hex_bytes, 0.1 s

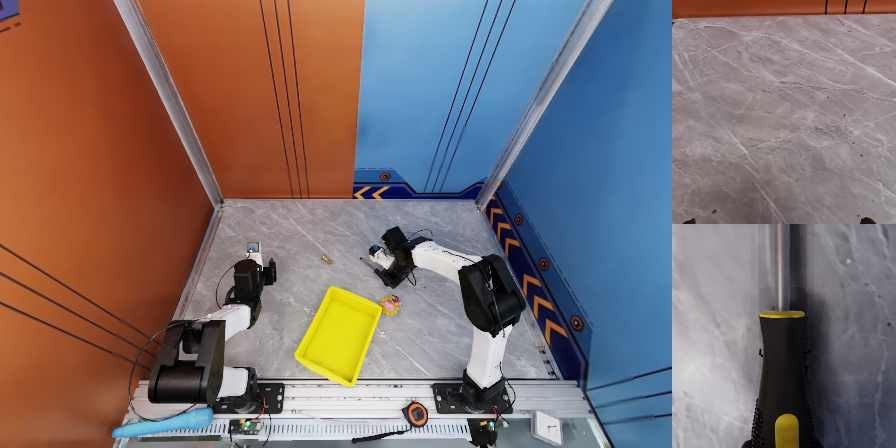R 187 864 469, -14 98 13, 74 1 68, 23. L -253 784 496, -10 42 90, 99 6 8, 73. Camera 882, 0 76 64, 100 0 0

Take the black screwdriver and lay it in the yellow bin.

8297D274686F854870FFF8588C276B7707A77A33DB
